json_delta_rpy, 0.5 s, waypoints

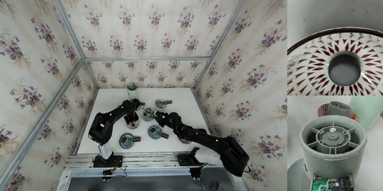R 283 -53 172, 67 64 -37, 74 -58 34, 36. L 271 145 82, -3 2 -100, 48 -88 -3, 48. Camera -122 58 896, 65 -2 -76, -2 -100 1

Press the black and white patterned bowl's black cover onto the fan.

{"right": {"grip": 0.00}, "left": {"position": {"x": 7.9, "y": -4.7, "z": -39.0}, "rotation": {"roll": -0.8, "pitch": -1.1, "yaw": 0.1}, "grip": 0.52}}
